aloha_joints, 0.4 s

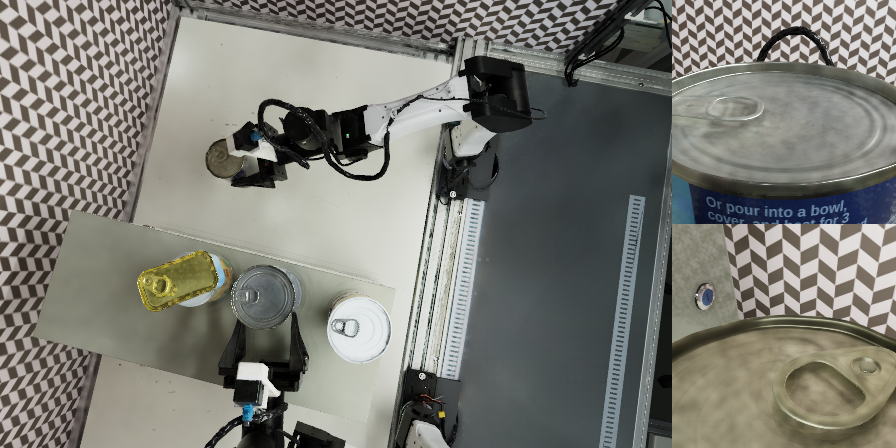R joints 16 90 54 23 -7 0, 465 -152 229, 89 38 -24, 38 -92 -3, 73. L joints -9 79 74 5 73 -1, 318 98 415, 15 -99 0, -99 -15 3, 70. Camera 232 4 1038, 3 -9 -100, -98 -18 -1
[-0.155, 1.370, 1.284, 0.095, 1.279, -0.019, 0.74, 0.278, 1.565, 0.943, 0.395, -0.118, -0.001, 0.77]

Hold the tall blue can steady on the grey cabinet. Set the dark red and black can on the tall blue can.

[-0.155, 1.370, 1.284, 0.095, 1.279, -0.019, 0.33, 0.315, 1.433, 1.073, 0.255, -0.169, -0.005, 0.34]
